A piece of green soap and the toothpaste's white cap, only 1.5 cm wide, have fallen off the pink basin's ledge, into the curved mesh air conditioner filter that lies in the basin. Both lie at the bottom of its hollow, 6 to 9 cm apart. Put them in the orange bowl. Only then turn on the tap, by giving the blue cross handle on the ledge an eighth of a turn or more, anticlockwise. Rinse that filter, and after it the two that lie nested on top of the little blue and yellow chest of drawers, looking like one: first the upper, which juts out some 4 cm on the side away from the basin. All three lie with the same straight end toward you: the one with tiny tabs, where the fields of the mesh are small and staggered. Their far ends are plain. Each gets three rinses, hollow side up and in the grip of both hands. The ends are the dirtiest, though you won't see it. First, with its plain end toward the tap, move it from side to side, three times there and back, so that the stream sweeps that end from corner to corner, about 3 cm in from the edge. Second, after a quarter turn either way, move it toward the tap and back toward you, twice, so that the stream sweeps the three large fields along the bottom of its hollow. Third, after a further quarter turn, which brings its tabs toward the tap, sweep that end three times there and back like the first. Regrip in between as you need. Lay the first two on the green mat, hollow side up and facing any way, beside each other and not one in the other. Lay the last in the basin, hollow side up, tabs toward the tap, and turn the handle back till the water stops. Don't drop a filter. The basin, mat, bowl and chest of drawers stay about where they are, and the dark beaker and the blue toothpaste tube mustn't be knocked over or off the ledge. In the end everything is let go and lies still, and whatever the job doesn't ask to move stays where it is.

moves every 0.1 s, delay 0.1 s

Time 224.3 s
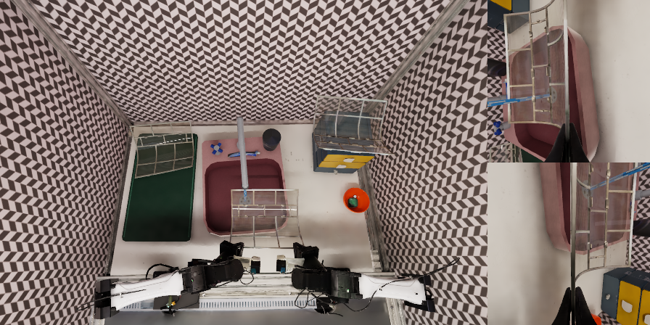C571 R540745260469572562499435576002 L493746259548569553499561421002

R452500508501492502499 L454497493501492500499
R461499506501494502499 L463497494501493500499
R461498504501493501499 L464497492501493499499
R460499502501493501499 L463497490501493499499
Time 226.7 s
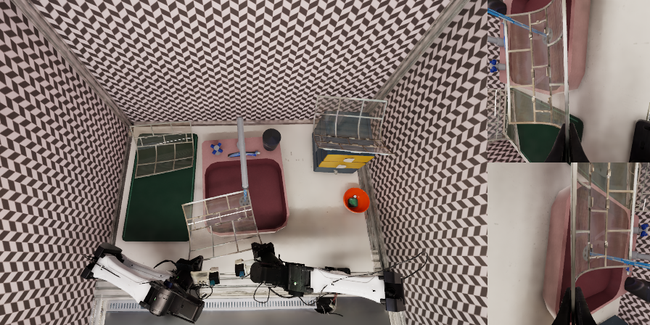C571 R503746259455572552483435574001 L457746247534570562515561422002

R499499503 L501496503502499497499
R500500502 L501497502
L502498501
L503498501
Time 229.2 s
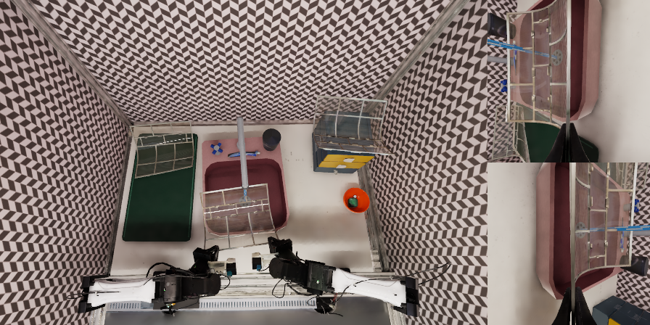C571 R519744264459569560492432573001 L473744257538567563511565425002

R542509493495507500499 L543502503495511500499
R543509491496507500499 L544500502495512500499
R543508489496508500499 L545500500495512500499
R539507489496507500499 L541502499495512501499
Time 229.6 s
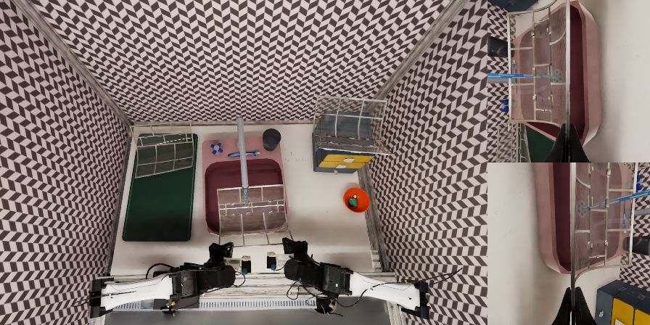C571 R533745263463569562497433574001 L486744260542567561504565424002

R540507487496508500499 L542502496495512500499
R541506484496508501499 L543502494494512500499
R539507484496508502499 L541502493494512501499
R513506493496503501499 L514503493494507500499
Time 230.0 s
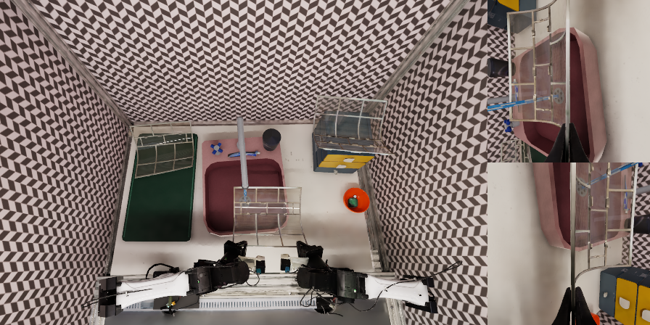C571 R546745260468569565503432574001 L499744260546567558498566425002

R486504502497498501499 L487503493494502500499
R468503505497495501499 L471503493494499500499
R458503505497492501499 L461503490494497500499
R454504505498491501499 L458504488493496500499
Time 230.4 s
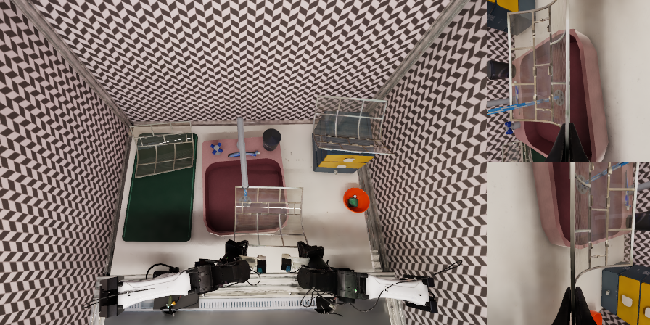C571 R544745261468570564503433574001 L496744261546567558498566425002

R458503504498491501499 L462504487493496499499
R457502501498490501499 L461504485493496499499
R456501500498490500499 L460503483493495499499
R460501498498490500499 L463503483493495498499
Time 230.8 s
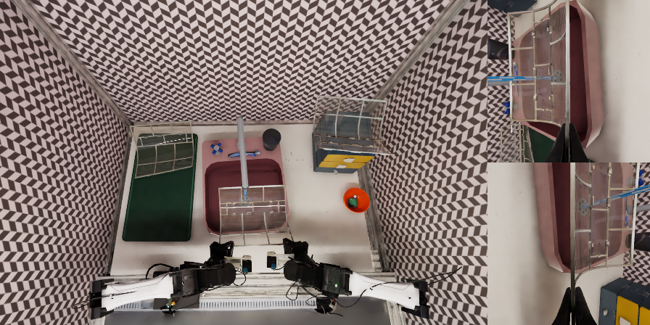C571 R530746263463570561499434575001 L483744260541568561503566425002

R458501496498490500499 L462504481493494498499
R458502494498490500499 L463505478493494498499
R461503493498490500499 L466504478493495498499
R462503491498491500499 L467504478493495498499
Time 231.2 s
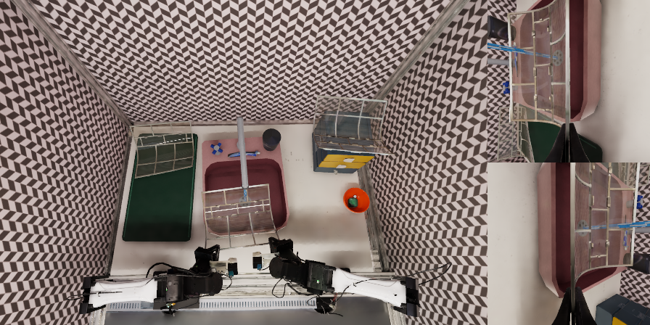C571 R517745264458570558492434574001 L470744256536568564509566426002

R467504490498492500499 L471504478493496498499
R471504489498492499499 L475504478493496498499
R475503490498493499499 L479502481493496498499
R480502492499494499499 L483501485493496498499
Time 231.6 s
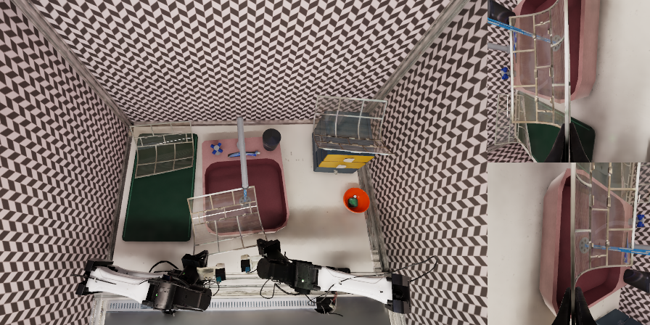C571 R507746262455571555487435574001 L461745251534567566513566426002

R491501496499497500499 L493499492493497498499
R499500498 L501498497494498499499
R504500499 L506497499494500499499
R507500499500499500499 L509498499494502499499
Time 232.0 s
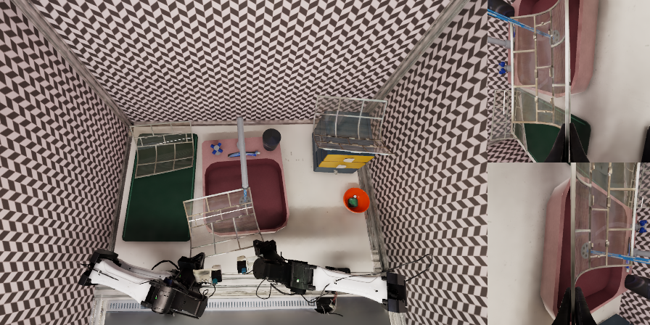C571 R505746261455571553486435575001 L459745250533567566515565426002

R508502498 L510499498494503499499
R508503497499500500499 L511500497494503499499
R508504496 L510501497494503499499
R506505495 L508502495493503499499
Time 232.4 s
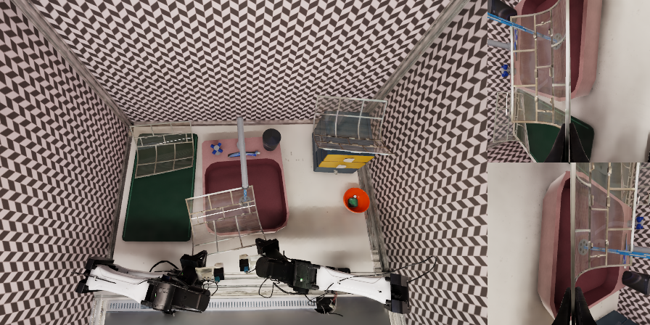C571 R507745263455570555487434574001 L461744252534567566514566426002

R503506495 L506502494493502499499
R502506494 L504503492493502499499
R501506494498498500499 L504503492493502499499
R501506494498498500499 L504503492493502499499
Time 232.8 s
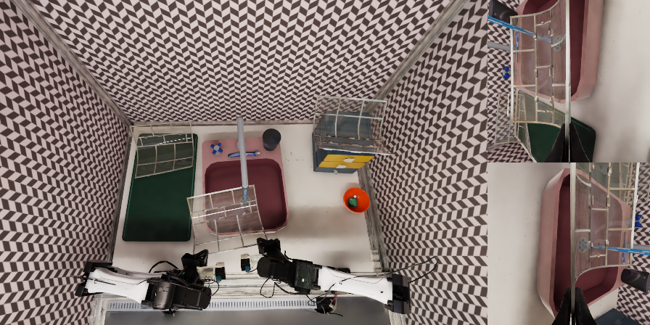C571 R508745263455570556488433574001 L462744253534567566514566426002

R501506494498498500499 L504503492493502499499
R501505494 L503503492493502499499
R501504495 L503502493494502499499
R501502497 L503501494495501499499
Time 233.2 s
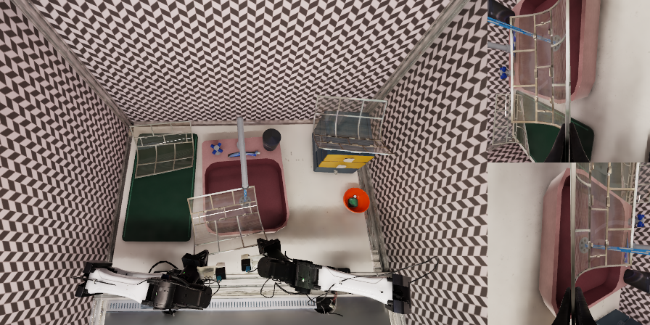C571 R508746262455571555488435575001 L462744252534568565513565425002

L502500495496501499499
L502499496497501499499
L501500497
hold
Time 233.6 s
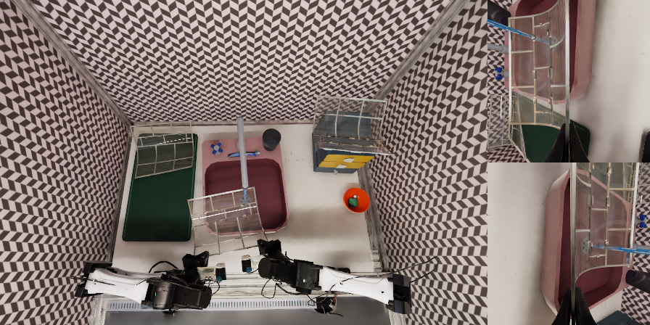C571 R508747262454571554488435575001 L462744251535570563513562423002

hold
hold
hold
R499500501501500499540
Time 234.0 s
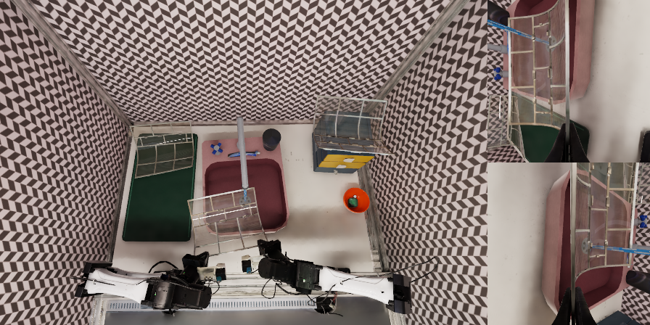C571 R508747261454571553487435575001 L462745251535570562513562423002

R499500501501500499540
R500500501500500499536 L497502501
R501499501500500499512 L488510502502501509499
R501498501500500499506 L485512502502501511499
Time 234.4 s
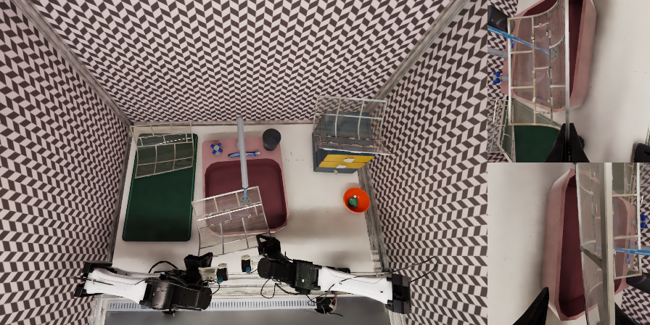C571 R508747261455571554487435575048 L466742250541568561520558421002

R501499500 L485512502502502511499
R501499500 L486511502502501510499
L489509501502501508499
R504493497 L493506501501501506499
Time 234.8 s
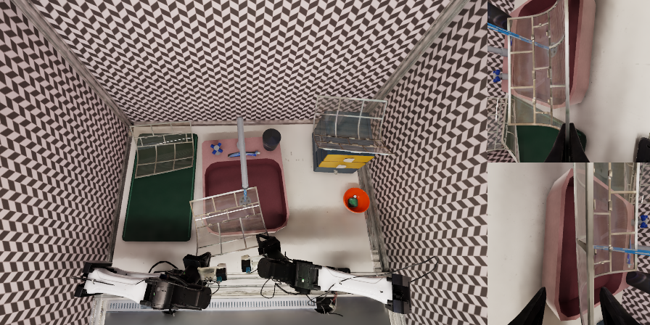C571 R508747261455571554487435575051 L464743250538569561517560422002

R507487493 L496503501501500503499
R516477490 L496501503501498501499
R526470488501501501500 L495500504501496500499
R528473491 L496500505501495499499
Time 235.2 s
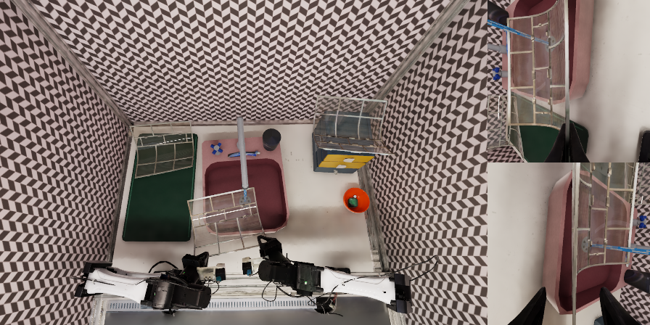C571 R510743259455572553486435575051 L462745251535571562513561422002

R533478501501504499500 L491499510501491499499
R538485511501506497500 L487499515502487498499
R542486516501506496500 L484498517503484498499
R544485519502505497500 L484498518503483498499
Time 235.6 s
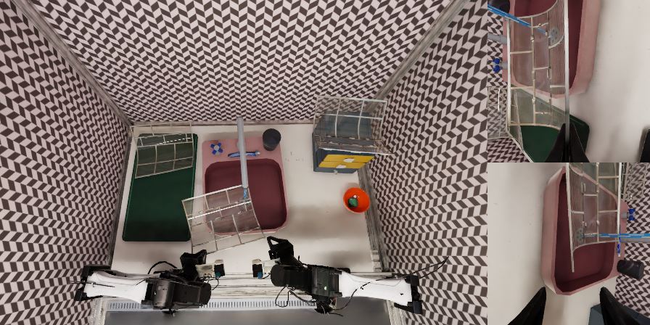C571 R519735260456570556489434575051 L459745253530571564519561423002

R542485519502503497500 L484497520503483498499
R540487518501502497500 L483497522504482498499
R527492510500499497500 L489497516504488498499
R524491508500497497500 L491496513504489498499
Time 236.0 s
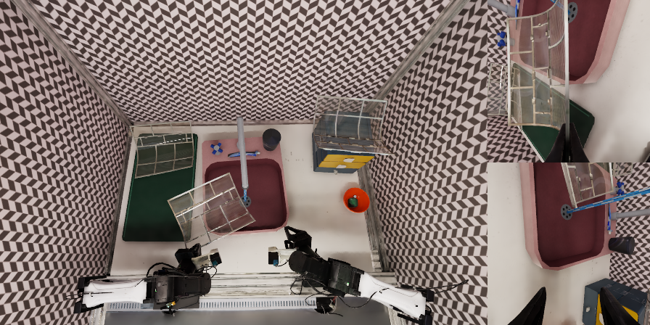C571 R533730268463569562497432573051 L453746258517570569532562429002

R525491509500497497500 L491496513504488498499
R532487515501499498500 L488497515504485498499
R522490509501497498500 L491497512504488497499
R519491509501495499500 L491498510504487497499
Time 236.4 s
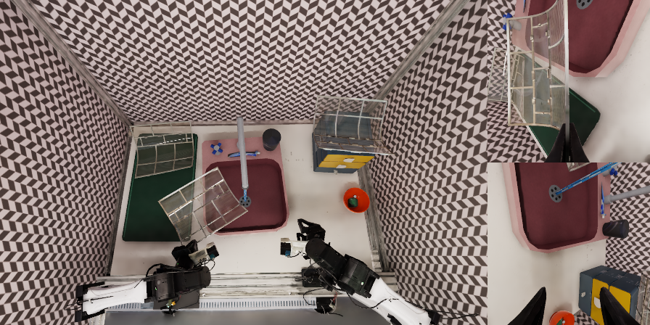C571 R544726274468568566501431572051 L449746261508569572539564434002

R518492511501495499500 L490498508504486497499
R526491519501499500500 L486499509505483498499
R514490512502495501500 L487499507504486499499
R510489513503493501500 L485499507504485500499
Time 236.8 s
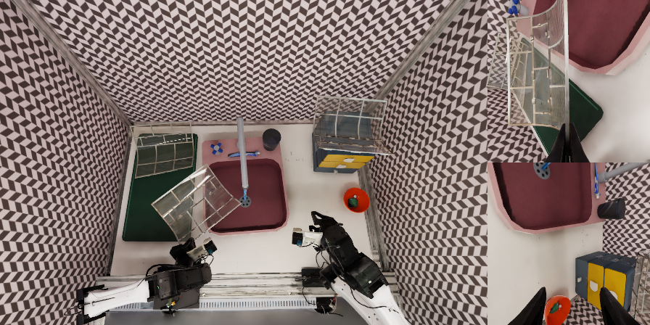C571 R555724280475569568505431572051 L446746263501568573547564440002

R509490517503493501500 L483499508504484499499
R518488525504498502500 L480500509505482500499
R510489520504496502500 L484499507505486500499
R508488521505495502500 L485499508505486500499
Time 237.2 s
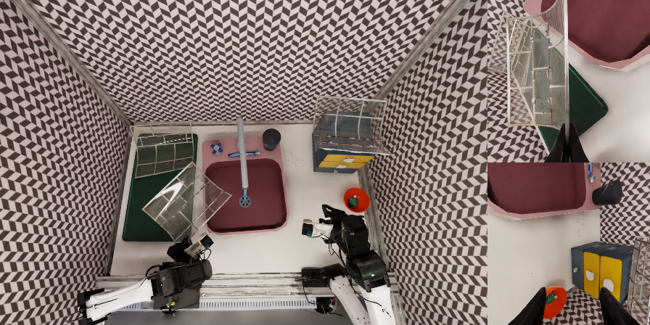C571 R564723287480569569508431572051 L441747264491567573556565448002

R510486523506496502500 L484499509505485501499
R519484529507500502500 L481500511505482501499
R512486523506498502500 L486499509504487501499
R512486523507497502500 L488500508504487501499
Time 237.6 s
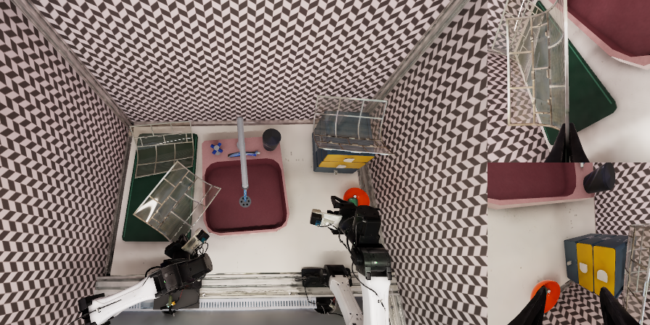C571 R572721294483568571511430570051 L436748266479566572562566457002

R515485525507498502500 L490502508505486501499
R522483530507501502500 L489504509505484501499
R514484524507500501500 L492503508505487501499
R514485524507499501500 L493503508506486500499
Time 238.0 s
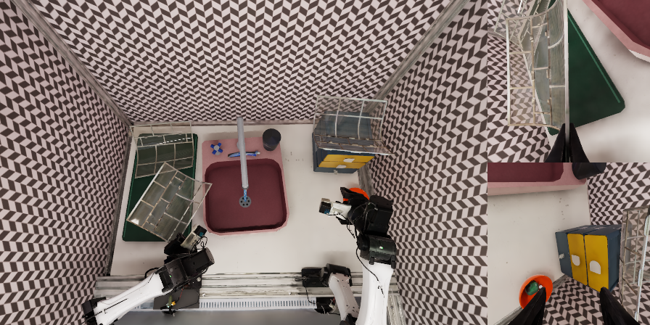C571 R580720302486567573515429569051 L433750267469565569565568465002

R517485524507500501500 L493505508506485501499
R525483530507502501500 L492508508505483503499
R517486524506501501500 L493505506505487502499
R518486522506499500500 L493505507506487501499
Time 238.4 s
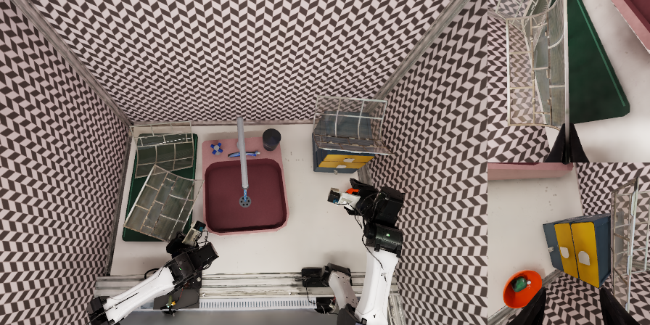C571 R588717309490566575519427566051 L432753269458564564566570474002

R522484521506498500500 L492506508507485501499
R530482524506498499500 L490508509506483503499
R520487518505497499500 L492505507506487503499
R518488516505494499500 L492505508506488502499
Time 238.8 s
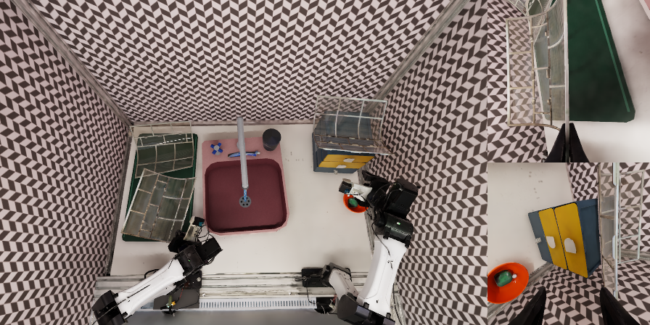C571 R598715315494564577521426564051 L430757270448562558567572484002

R522486515504493499500 L491504508507487501499
R530484518504494498500 L489507510506485503499
R521491513502494499500 L492505508505489504499
R517494510501493500500 L494502507505492503499
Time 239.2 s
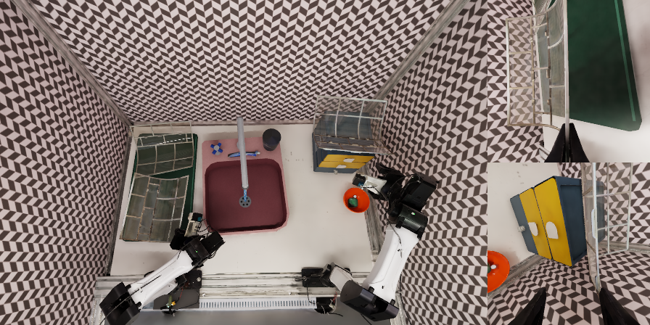C571 R609711321496562579518423561051 L428760271439561551567574493002

R520492511501493500500 L494500506505494502499
R526490513501493500500 L493499505504494502499
R520494510501494500500 L494499505504495503499
R512500510500494501500 L495497504504497503499
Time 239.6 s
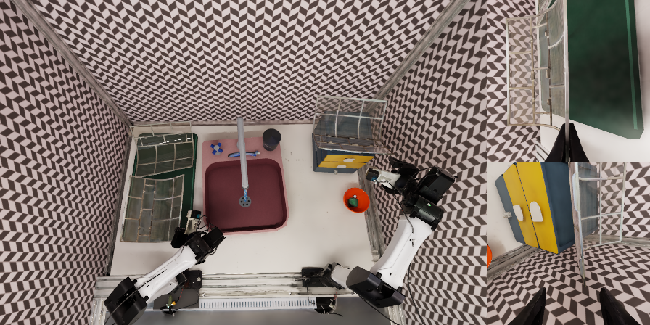C571 R619708325497561579515422561051 L427762272436560548568574498002

R506501510500494502500 L496496503503498503499
R507499511501494501500 L496496502503499503499
R507501510500495502500 L496496502503499503499
R505502507500496502500 L496496502503499503499
